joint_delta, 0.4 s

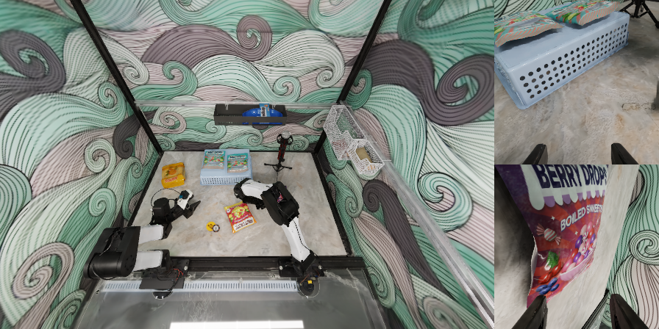R joints 40 126 85 -81 47 39, 310 -202 66, 21 -79 -58, 15 -56 82, 48. L joints 2 77 9 42 37 21, 302 217 93, 75 -57 -34, -62 -78 -8, 46. Camera -118 -49 894, 64 -1 -77, -1 -100 1

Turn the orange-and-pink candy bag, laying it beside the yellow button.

R500500500500500500499 L444527495512545714499
